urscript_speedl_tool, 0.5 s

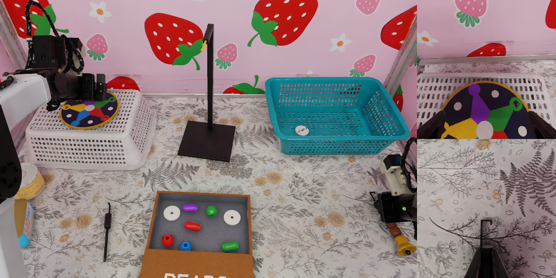R 423 697 437, -6 82 57, 100 1 10, 14. L -327 543 704, 4 64 77, 100 0 -5, 94. Camera 714, 0 73 69, 100 0 0

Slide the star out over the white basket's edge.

speedl(in_tool([-0.002, 0.001, 0.002, -0.01, -0.01, 0.00]), a=5) # right
rq_move(169) # right
speedl(in_tool([0.000, 0.000, 0.000, 0.00, 0.00, 0.00]), a=5) # left
rq_move(0) # left
